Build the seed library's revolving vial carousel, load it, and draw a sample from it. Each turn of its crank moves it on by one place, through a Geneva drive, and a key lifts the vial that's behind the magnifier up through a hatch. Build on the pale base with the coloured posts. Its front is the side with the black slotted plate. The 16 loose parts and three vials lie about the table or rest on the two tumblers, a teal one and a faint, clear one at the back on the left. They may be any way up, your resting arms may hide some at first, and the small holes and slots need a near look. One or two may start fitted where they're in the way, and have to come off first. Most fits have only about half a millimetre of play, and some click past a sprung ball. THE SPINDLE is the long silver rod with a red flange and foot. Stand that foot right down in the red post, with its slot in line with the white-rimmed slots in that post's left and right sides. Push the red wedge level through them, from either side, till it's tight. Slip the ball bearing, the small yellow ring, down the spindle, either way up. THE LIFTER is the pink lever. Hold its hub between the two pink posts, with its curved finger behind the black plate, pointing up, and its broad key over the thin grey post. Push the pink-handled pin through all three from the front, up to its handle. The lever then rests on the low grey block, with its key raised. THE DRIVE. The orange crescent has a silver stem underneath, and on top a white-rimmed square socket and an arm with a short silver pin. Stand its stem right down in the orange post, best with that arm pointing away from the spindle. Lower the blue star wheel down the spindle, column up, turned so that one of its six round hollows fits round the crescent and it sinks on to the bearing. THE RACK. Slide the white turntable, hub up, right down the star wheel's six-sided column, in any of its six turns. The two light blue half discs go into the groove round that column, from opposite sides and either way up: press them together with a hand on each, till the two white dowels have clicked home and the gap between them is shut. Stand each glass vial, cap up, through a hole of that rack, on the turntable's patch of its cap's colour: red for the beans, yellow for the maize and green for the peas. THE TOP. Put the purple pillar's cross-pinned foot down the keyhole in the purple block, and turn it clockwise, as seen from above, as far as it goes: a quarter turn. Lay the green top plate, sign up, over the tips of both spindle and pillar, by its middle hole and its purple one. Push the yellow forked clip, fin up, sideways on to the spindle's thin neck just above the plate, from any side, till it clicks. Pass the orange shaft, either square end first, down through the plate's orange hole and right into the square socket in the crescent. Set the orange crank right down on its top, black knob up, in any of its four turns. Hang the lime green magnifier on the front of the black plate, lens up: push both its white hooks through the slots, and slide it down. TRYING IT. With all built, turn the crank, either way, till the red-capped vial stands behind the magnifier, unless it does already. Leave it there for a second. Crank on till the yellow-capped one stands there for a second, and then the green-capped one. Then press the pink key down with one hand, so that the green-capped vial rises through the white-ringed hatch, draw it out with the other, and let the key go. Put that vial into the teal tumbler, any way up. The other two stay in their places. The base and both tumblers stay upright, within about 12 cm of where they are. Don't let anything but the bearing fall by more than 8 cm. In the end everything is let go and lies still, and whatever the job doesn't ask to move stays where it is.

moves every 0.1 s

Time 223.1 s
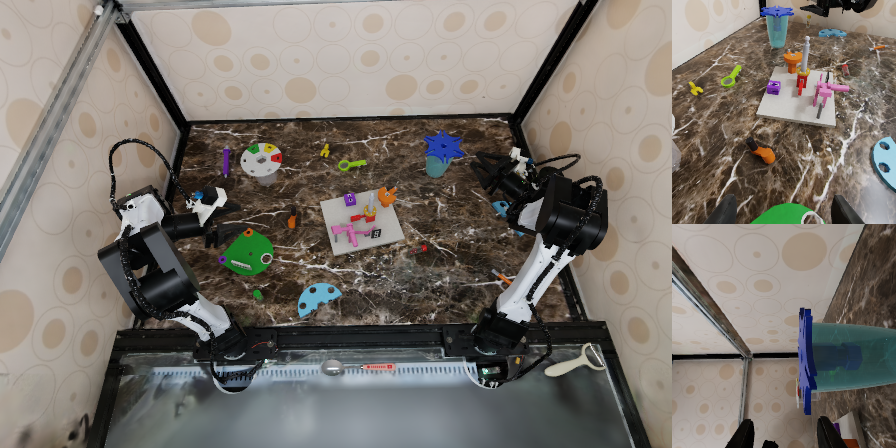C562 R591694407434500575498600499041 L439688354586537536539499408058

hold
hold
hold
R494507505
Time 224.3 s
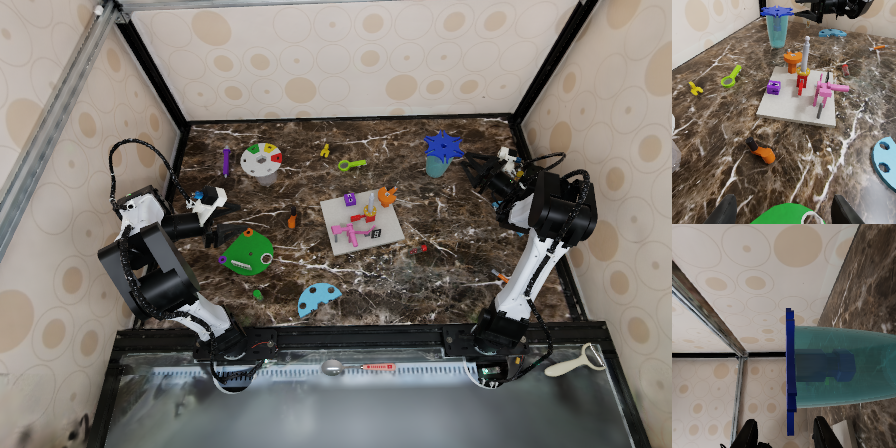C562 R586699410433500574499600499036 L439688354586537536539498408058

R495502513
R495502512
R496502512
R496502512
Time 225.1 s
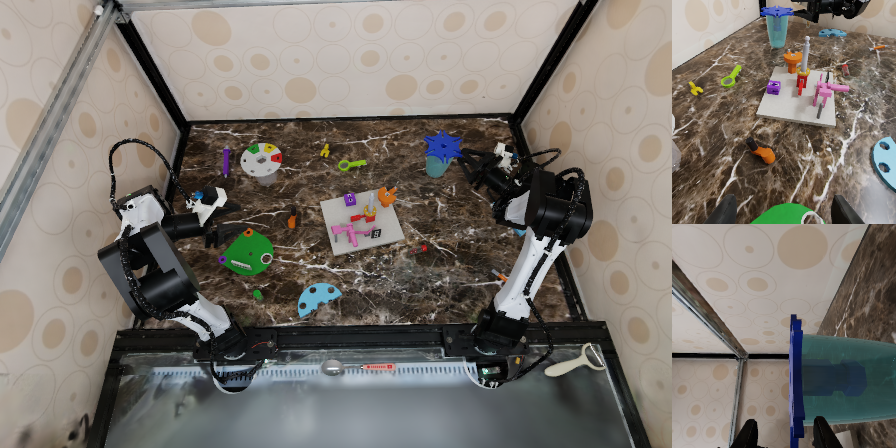C562 R584698413433499574500600501036 L439688354586537536539498408058

R499505507
R499505506
R499504505
R500503503
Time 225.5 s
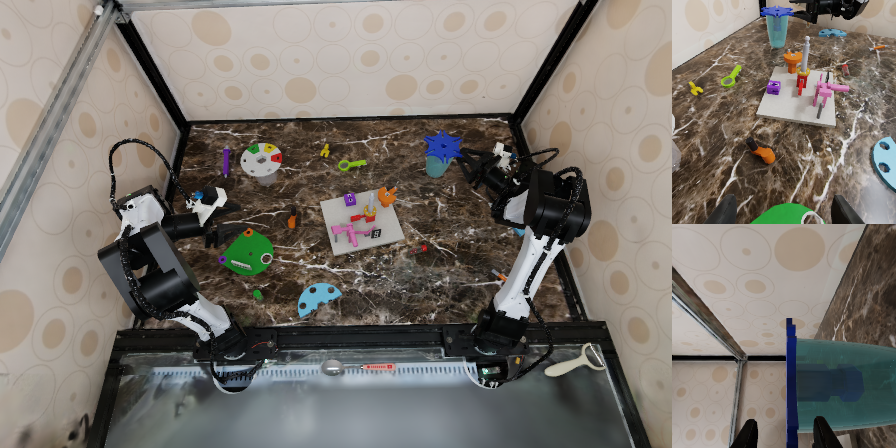C562 R584699415434500575500600500036 L439688354586537536539498408058

R500501502
hold
hold
hold
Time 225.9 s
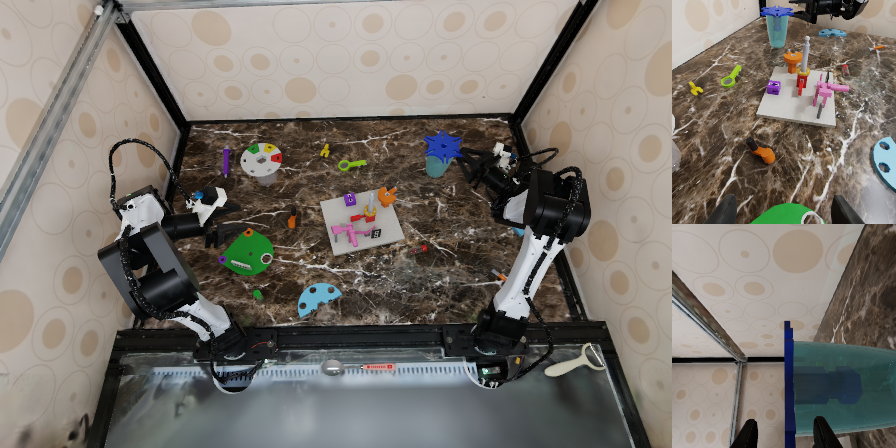C562 R584699415434500575499600500036 L439688354586537536539498408058

hold
R500500500500500501464
R500500500500500501464
R500500500500500501486
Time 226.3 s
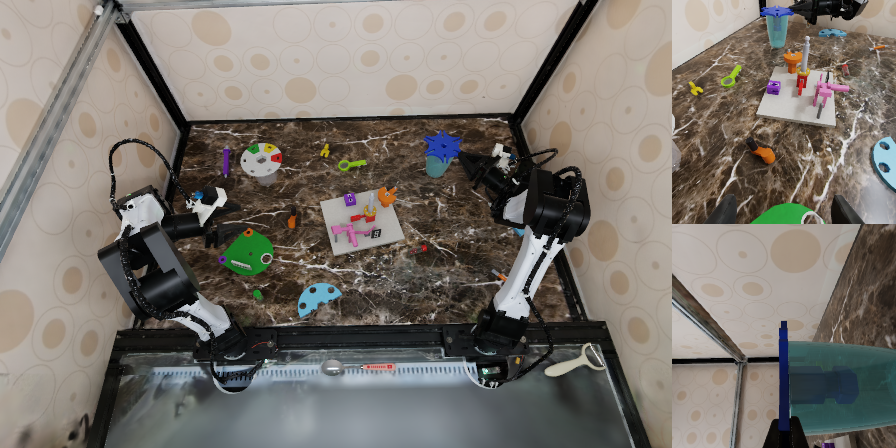C562 R584700415434500575499600498006 L439688354586537536539498408058

R500497500501500500495
R500497500501500500495
R500497500501500500495
R500497499
R500497499
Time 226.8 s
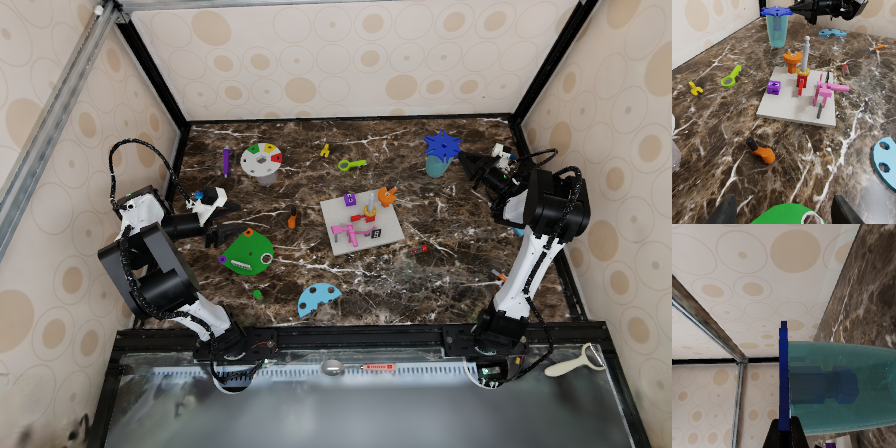C562 R584700415434500575498600498006 L439688354586537536539498408058

R500497499
R500497500
R500498500
R500498500
R500498500
hold
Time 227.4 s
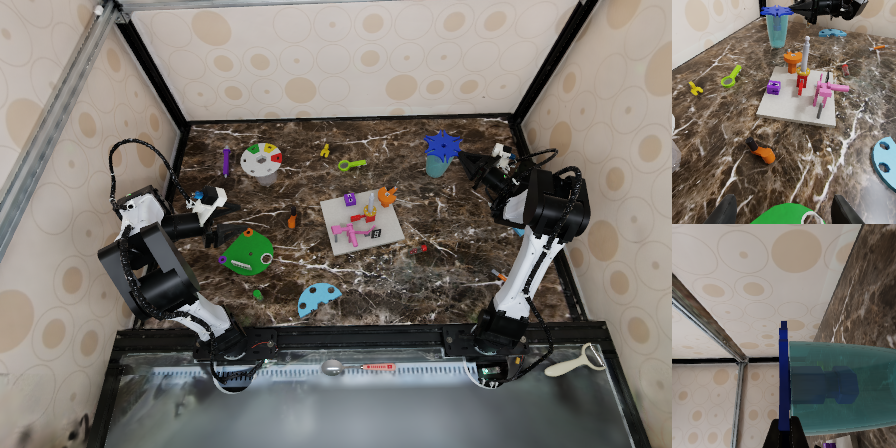C562 R584700415434500575498600499006 L439688354586537536539498408058

hold
hold
R500487499 L513495506499501503500
R500474499 L526491511498502505500
R500473499 L525490511499502506500
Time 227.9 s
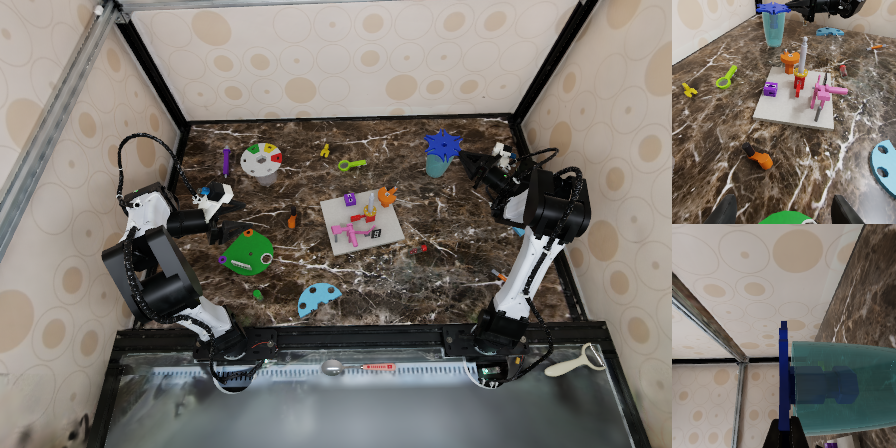C562 R584698415434500575498600499006 L444687356586539533536498407058

R500467499 L526488513499500507500
R500469499 L526489517497499507500
R500470500 L533488520497500508500
R500475500 L525489517499499507500
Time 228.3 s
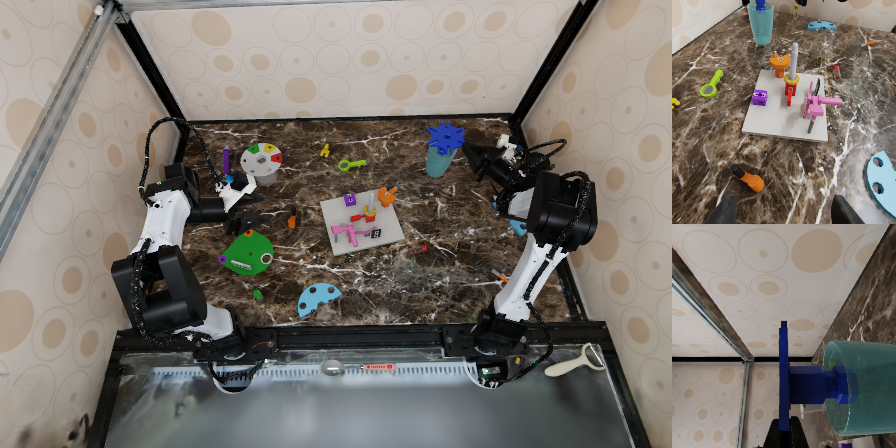C562 R584689415434499575499600500006 L455684358585546527532496405058

R500473500 L522486521500497507500
R500471500 L524483524501497508500
R500467500 L532479526501499509500
R500470500 L524481522503498508500
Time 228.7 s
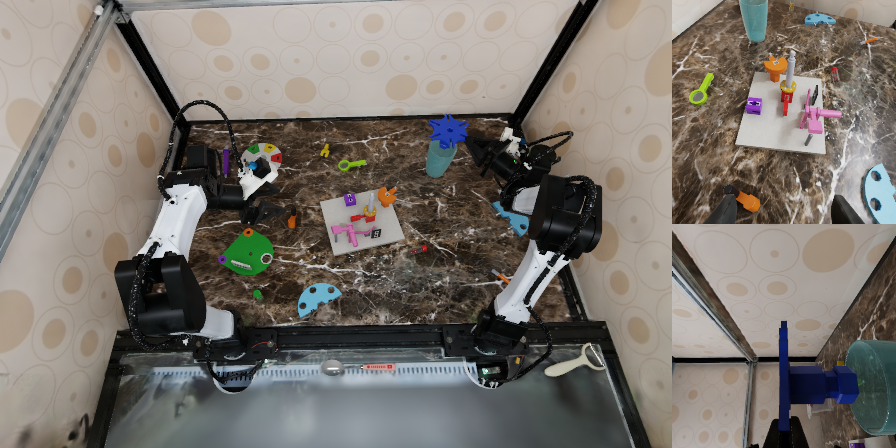C562 R584682415434499575499600500006 L464680362582552523530494405058

R497477498503499497495 L523483523502497507495
R494485496504499493495 L525486524501497508495
R491488495506499490495 L533483527501499509500
R492488495506499491495 L525485523502499507500
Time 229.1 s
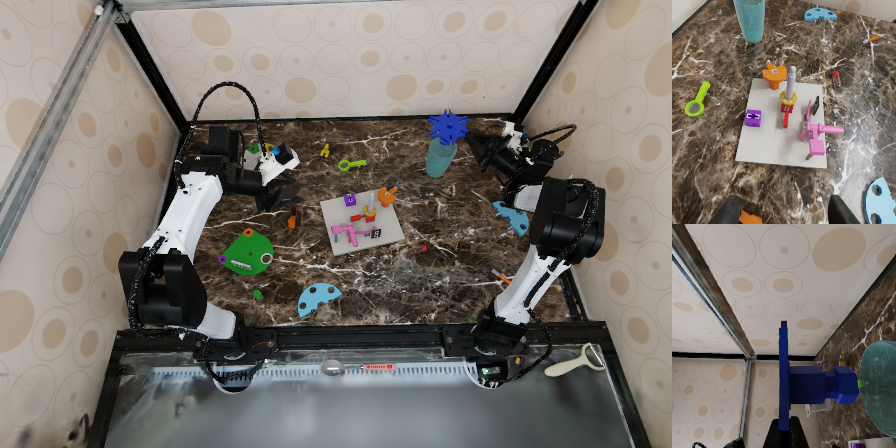C562 R582679414433500574503600504006 L474676367579559520529493404054

R492489494509499490495 L524486523502498507500
R492494493509499488495 L527486522501498508500
R490497491510499487495 L534483525501499508500
R492497491508499489495 L527486519501499506500
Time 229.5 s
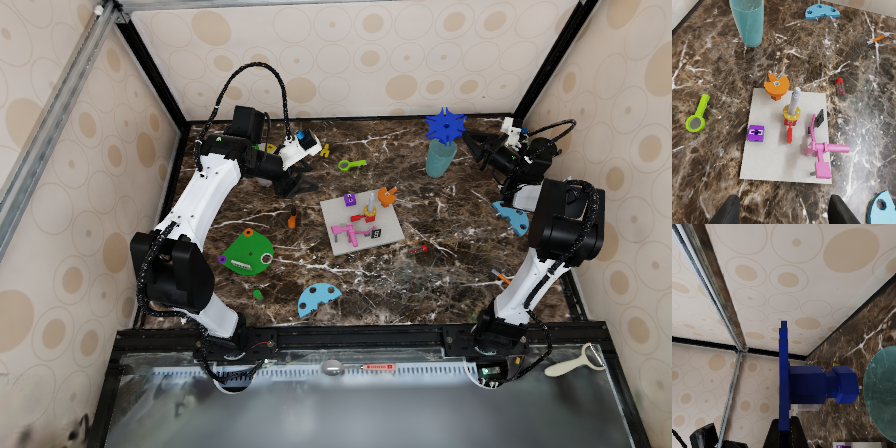C562 R579678413432500573513598513006 L484672372575564517527494404054

R491497491509499489495 L524487518501498507495
R491497491510499487495 L527486518500498508495
R489498489511499486495 L534482523501499508500
R491497490509499489495 L526487516501499506500
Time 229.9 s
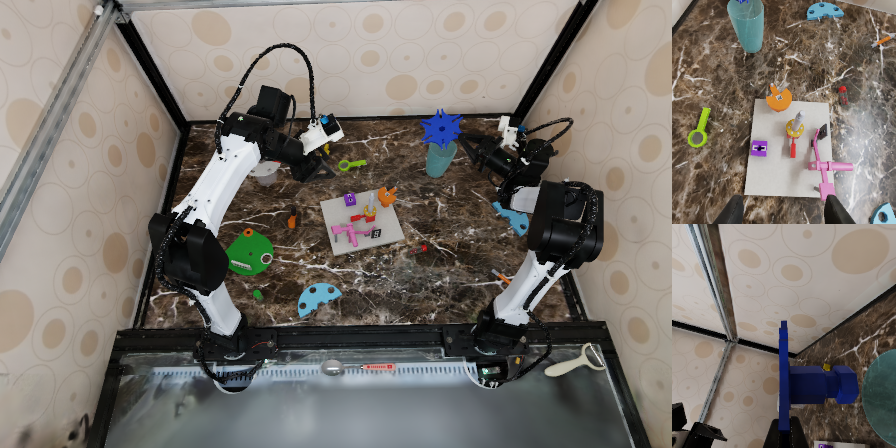C562 R576678412430500572523595522006 L494668377571569515526494404050

R490497490511499487495 L523490515500499507500
R488499489513499484495 L525488515499499508500
R490498490511499486495 L521487516501499506500
R488498489513499485495 L520491510500499505500
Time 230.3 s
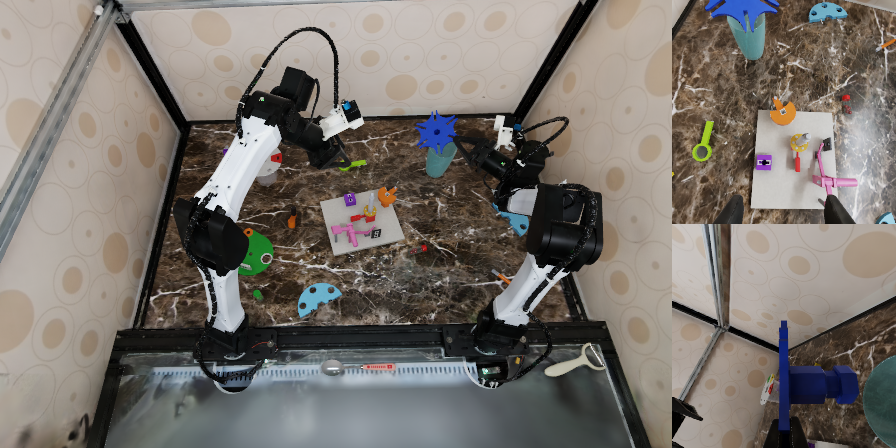C562 R573678410429501571534588533006 L502665382567573512525493403050

R488498488515499483495 L514495506499499505500
R485500486517498480495 L510493508501499503500
R483499486519498479495 L506495506502499502500
R484498486519498478495 L502498502
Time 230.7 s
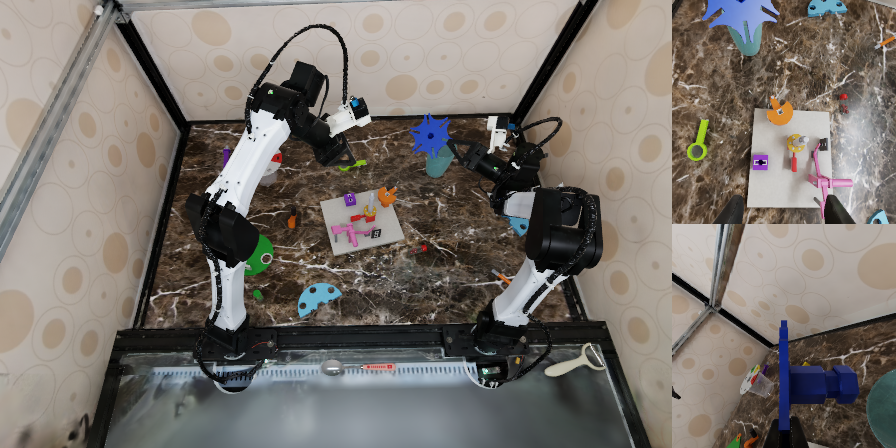C562 R568678406427501569547574548006 L504664382564576509525491404050

R484500486519498478495 L502496504504499501500
R485500486519498478495 L504494505505499500500
R484502486519498478495 L504494506505499500500
R484503486519497479495 L504493506505499499500
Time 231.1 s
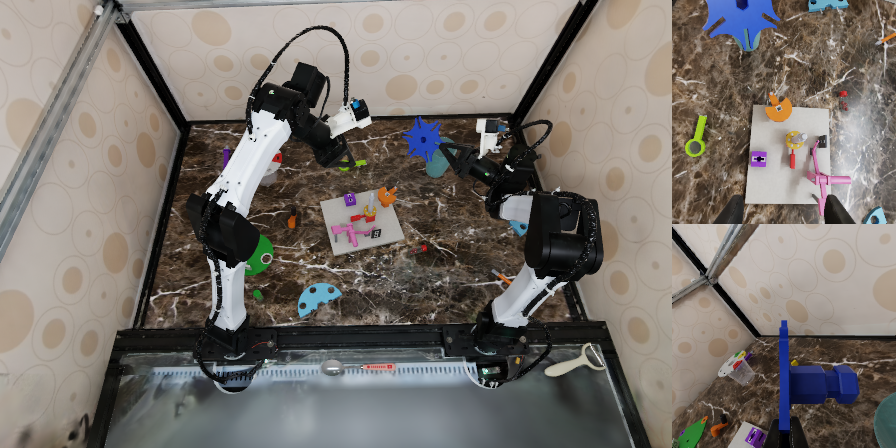C562 R562678403426503567558552563006 L504665382563577510526491404050

R484504486519497479495 L503493506505499499500
R485503486520497479495 L502495505504500499500
R485503486520497479495 L502496503
R485502486520497479495 L501497501
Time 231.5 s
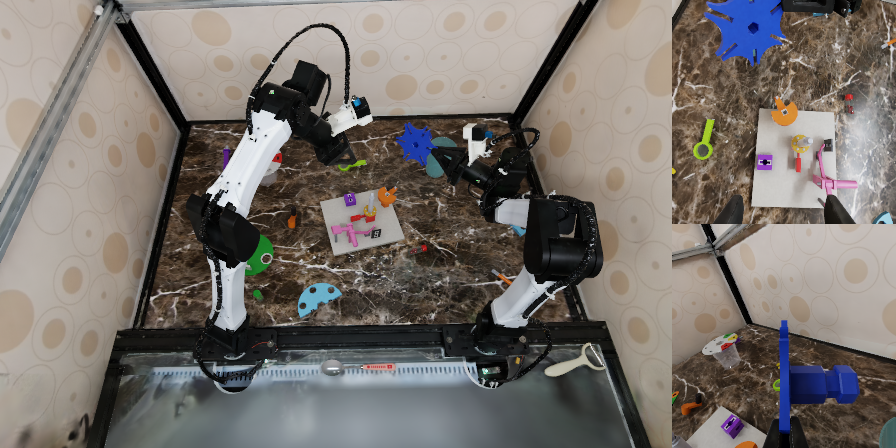C562 R557679400424504565563529572006 L504664383563577512526494404050

R485502486519497479495 L501497500
R485503486519497480495
R485504486519497480495
R485506486519497480495
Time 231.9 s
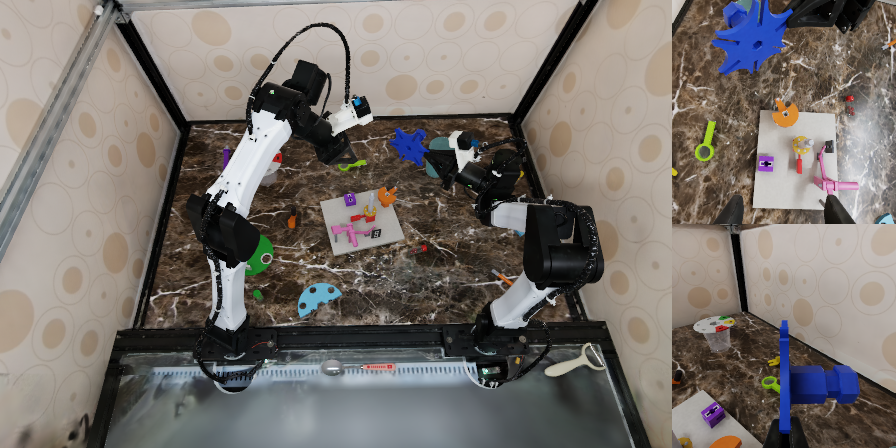C562 R551679396422505562562497578006 L505663384564576513526494404050

R485506486519497480495
R485505485519497480495
R486504485520497480495
R486504486520497480495
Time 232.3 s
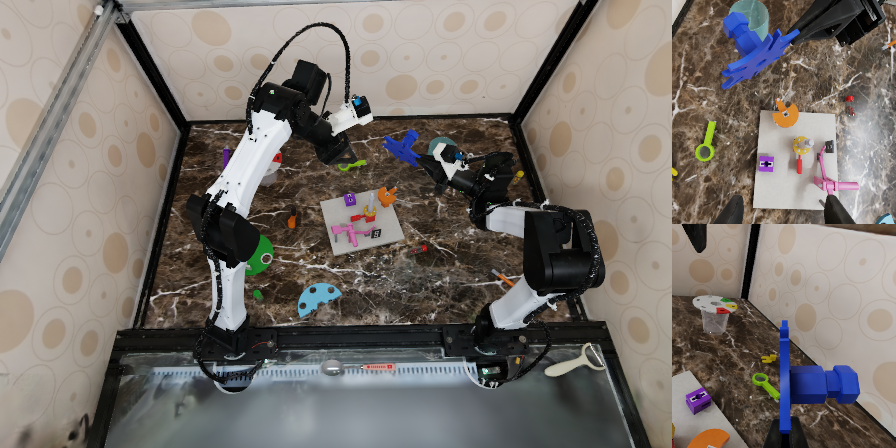C562 R546679393420506560556469577006 L505663384564576513526495404050

R486505486519496481495
R486506486519496481495
R486507486519496481495
R486507486519496481495
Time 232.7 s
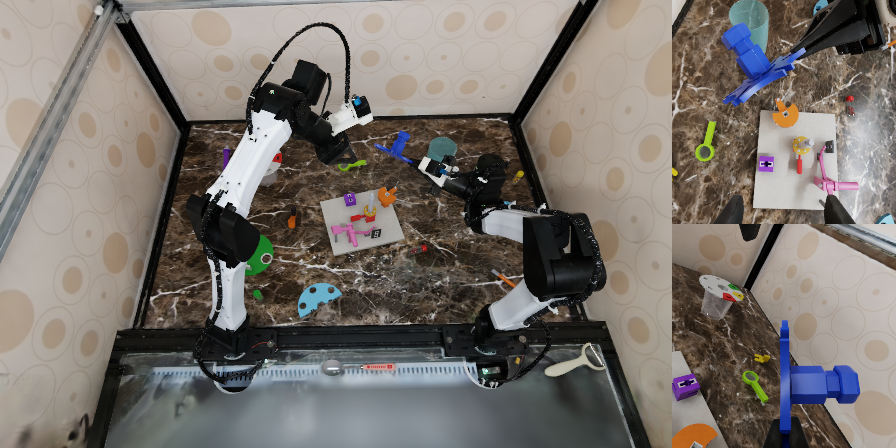C562 R541680390419508558544444570006 L505663384564576513526495404050

R486506486519496481495
R486506485520496481495
R486506485520496481495
R486507485520496482495
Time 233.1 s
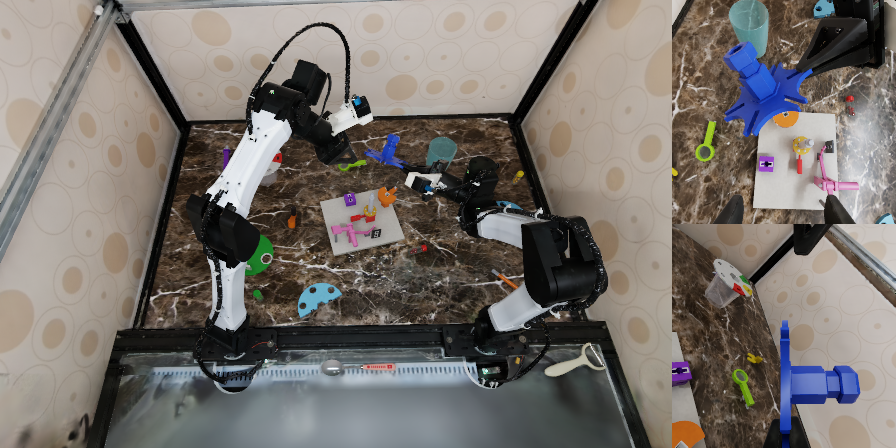C562 R535680387417510555529423557006 L505663384564576513526495404050

R487506486520495482495
R487506486520495482495
R487506486520495482495
R487506486520495482495
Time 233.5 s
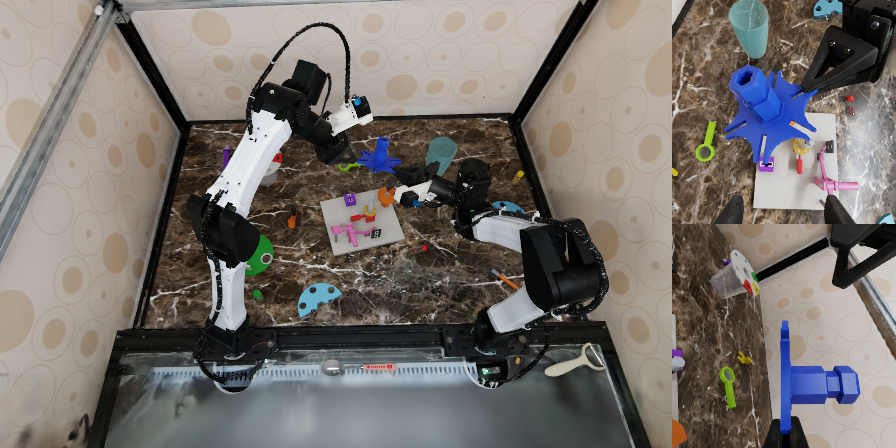C562 R531681384416511553512409539006 L505663384564576513526495404050

R487506486520495482495
R488507486519495483495
R490507487517496485495
R492506489514497487495
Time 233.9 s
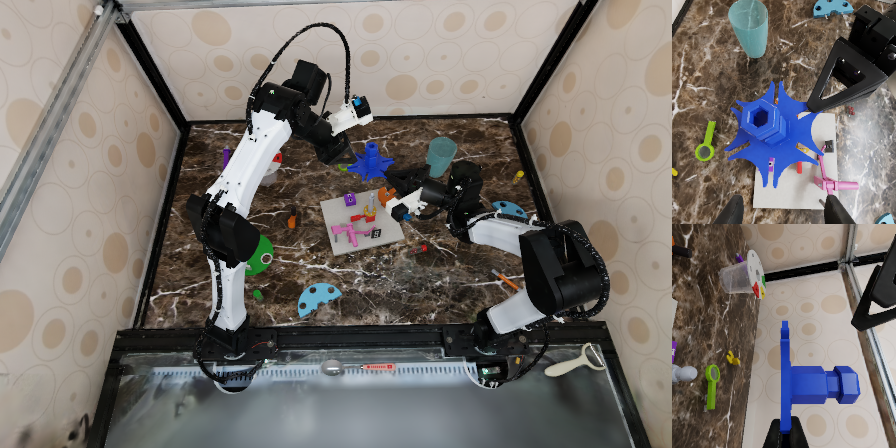C562 R526681382415513551497402519006 L505663384564576513526495404050

R494506490512497489495
R495505490511497490495
R495505490510497490495
R497504491507498492495
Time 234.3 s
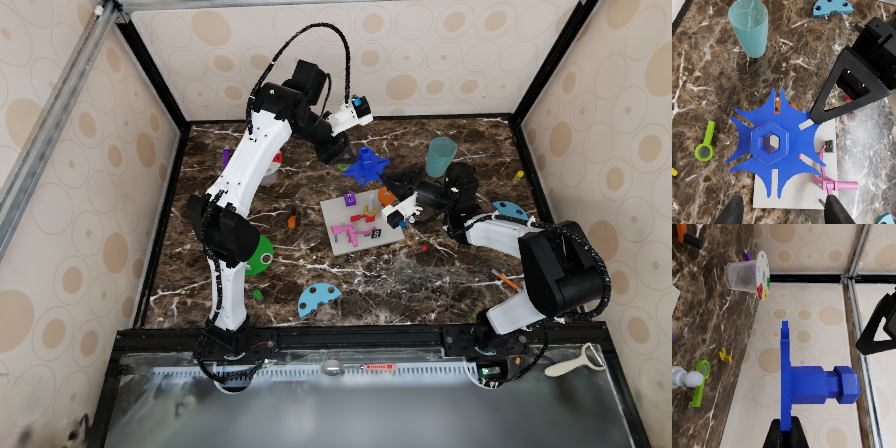C562 R523682380415514550487401507006 L505663384563576513526495404050

R498504492505498493495
R498504492505498494495
R499504493503499496495
R500503494501499497495
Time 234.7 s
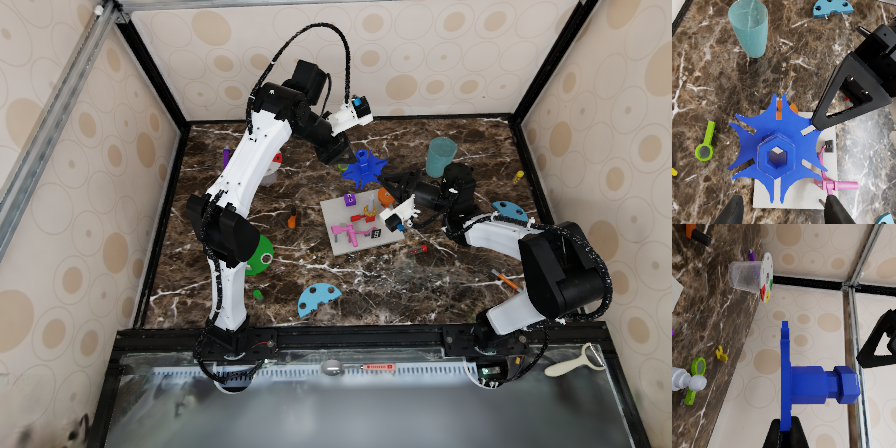C562 R522682379415515550483402501006 L505663384563576513526495404050

R501503495
R502503495
R502502495
R502502494
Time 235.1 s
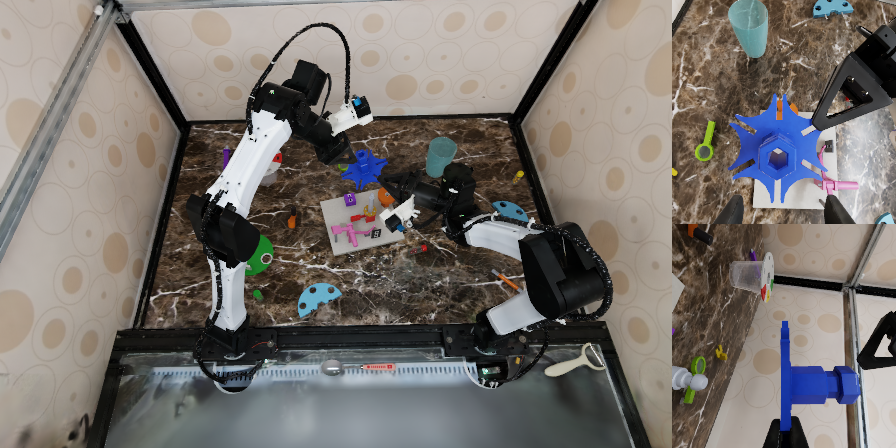C562 R523682379415516550482402500006 L505663384563576513526495404050

R501502495
R501503497
R500503498
R500502499
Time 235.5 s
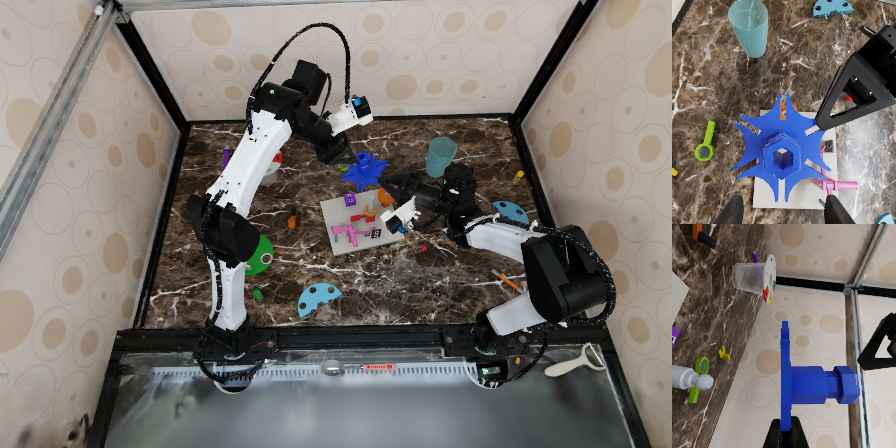C562 R523683378415517550481402501006 L505663384563576513526495404050

hold
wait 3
L506507502499500499500
L511514504
L514518505
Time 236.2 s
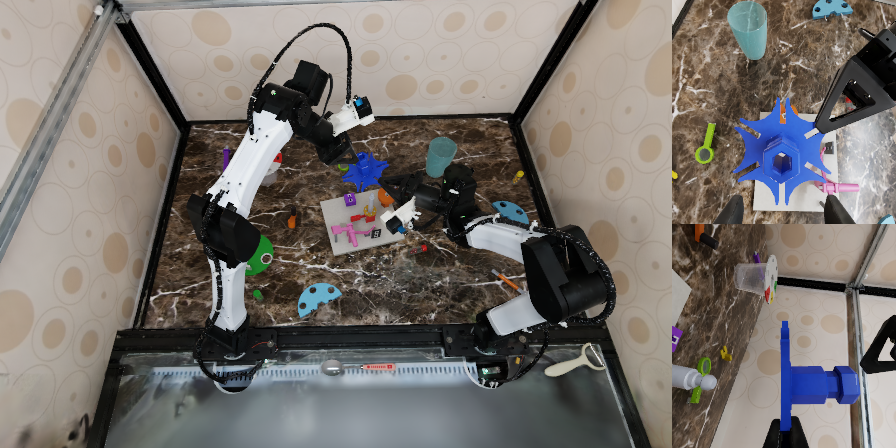C562 R523683378415517550481402502006 L506664383564576513525495403050

L514522506
L513520507
L511518508
L509518508
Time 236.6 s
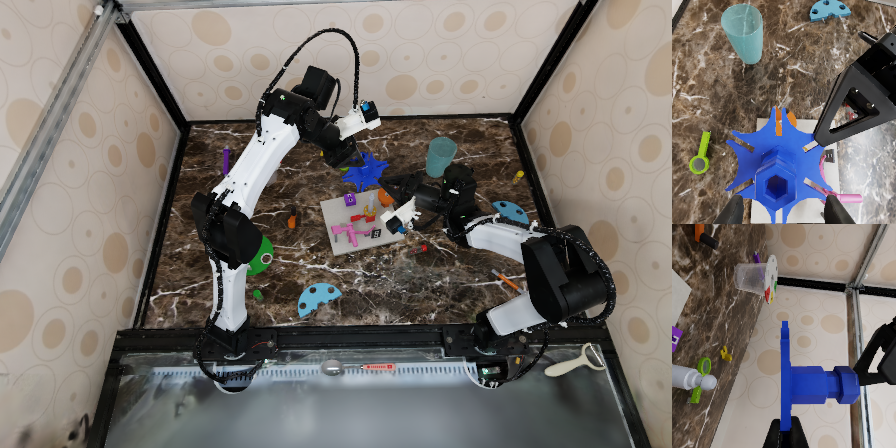C562 R523683378415517550481402502006 L509666384565575513524495403050

L507520507498498500500
L507521507497498501500
L507521507497498501500
L508520507498498501500
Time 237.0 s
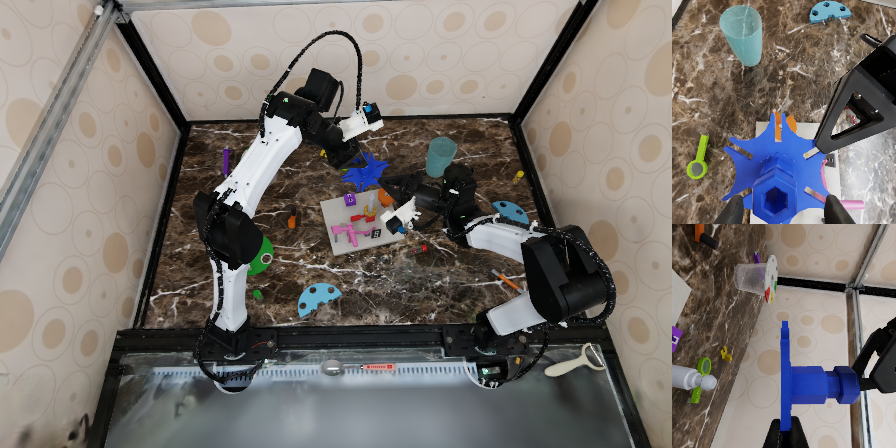C562 R523683378415517550481402501006 L511668384566574513524495403050

L506520507498498501500
L504521507497497501500
L502519507497497502500
L501517506497498502500
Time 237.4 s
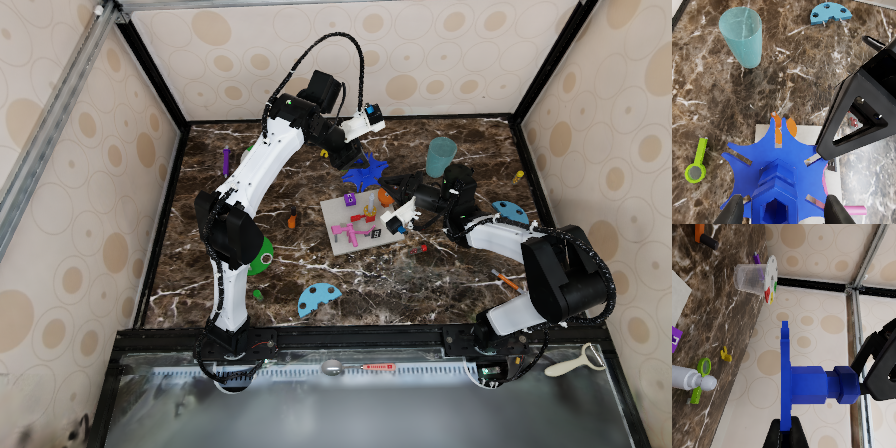C562 R523683378415517549481402501006 L512669384566574513524495403050

L501516506497498502500
L501516506498498502500
L501516506498498502500
L500515505498498502500
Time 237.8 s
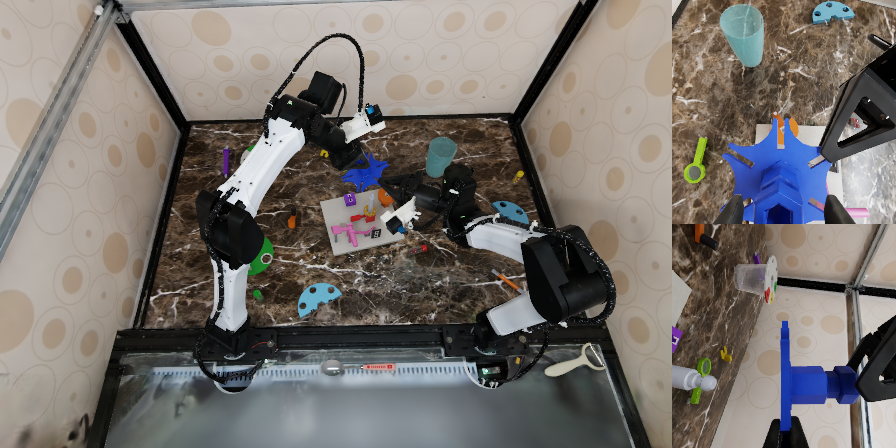C562 R523683378415517549481402501006 L512671385565575513525494403050

L500511503
L500505501
hold
hold
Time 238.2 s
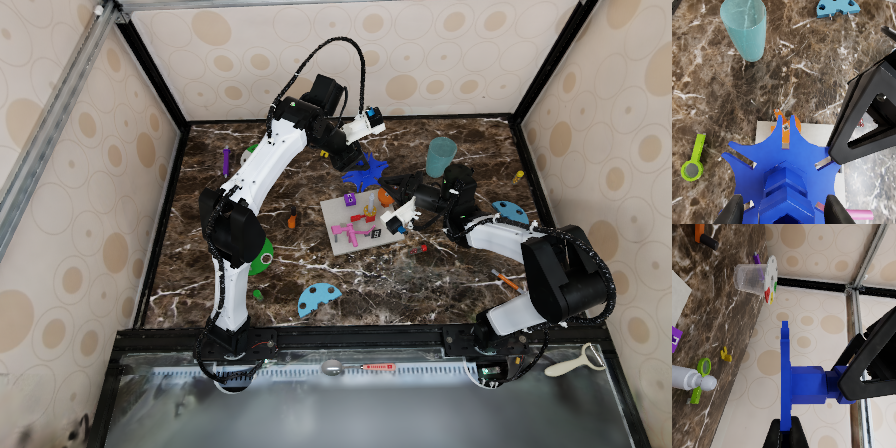C562 R523683378415517549481402501006 L512673386564576513526494404050

L500499499500500500460
L500499499500500500460
L499499499500500500471
L499499500500500500473
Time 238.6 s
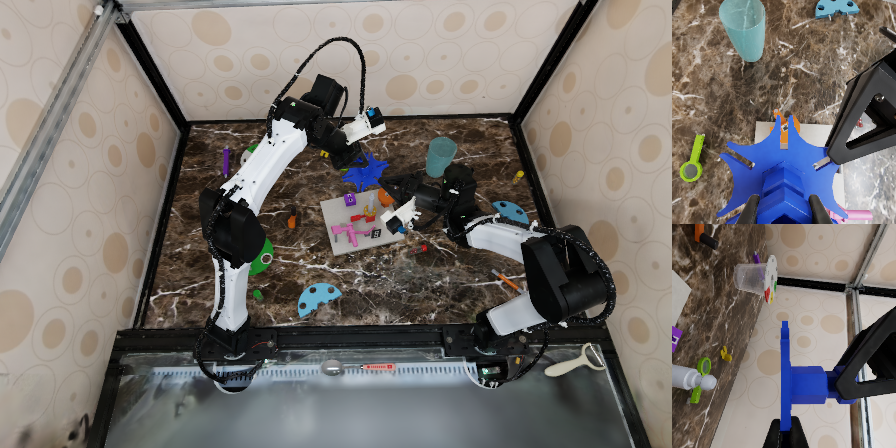C562 R523683378415517550481402501006 L513673386564575512526493404029

L499499500500500500473
L499499500500500500473
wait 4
R500500500501500500514
R500500500501500500514
R500500500500500500512
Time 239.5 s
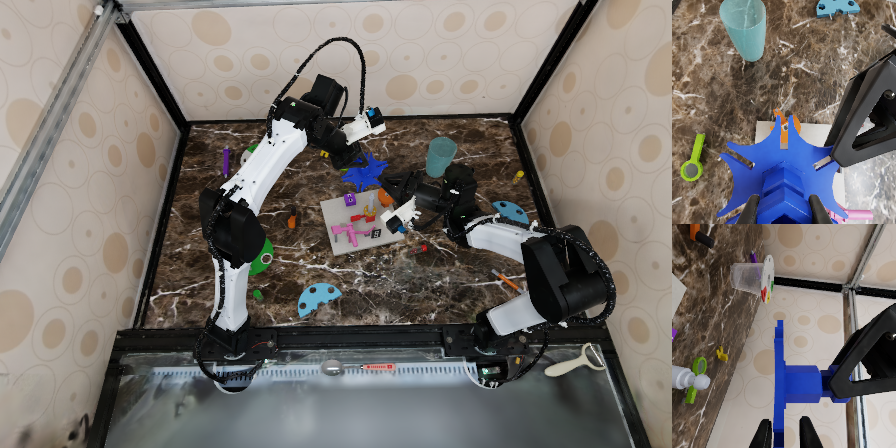C562 R523682378415516550482402500019 L513673386564576512526494404029

R500503499
R500504499
R500504500
R508504495
R515502491
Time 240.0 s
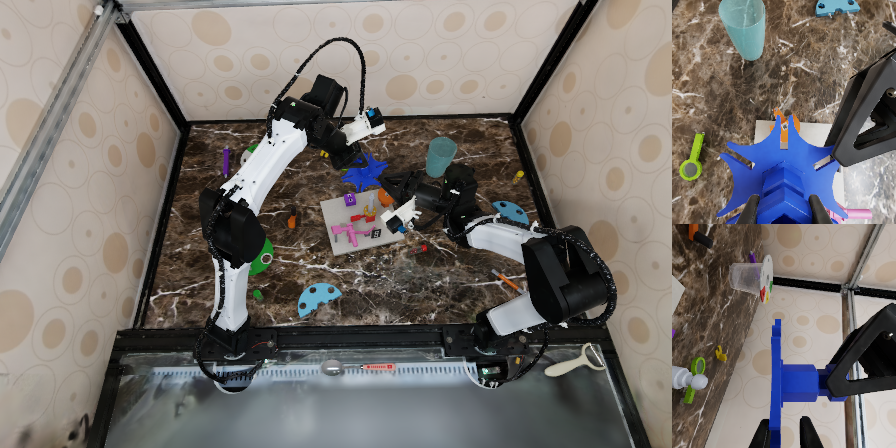C562 R523682378415516550482402499019 L512673385564576512526493404029

R520502487
R520502487
R517503488
R514508489497499499500
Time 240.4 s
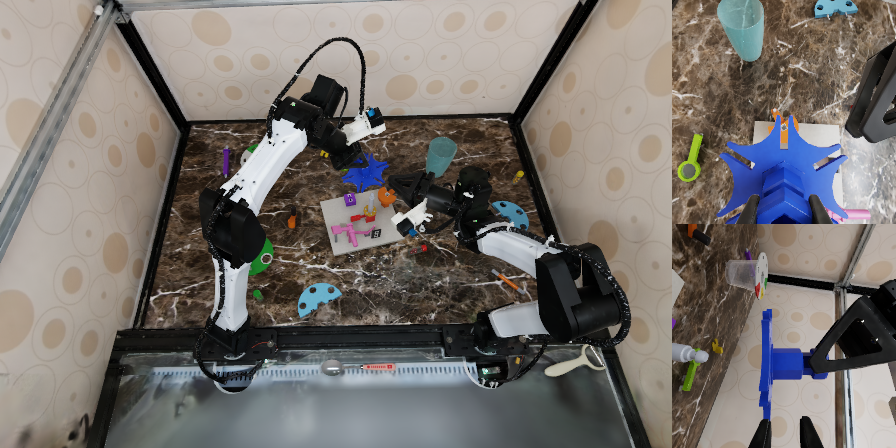C562 R529678375415513550483402497019 L513673385564576512526493404029

R511512490496499499500
R510513492495499498500
R510512493495499498500
R510511493495500498500
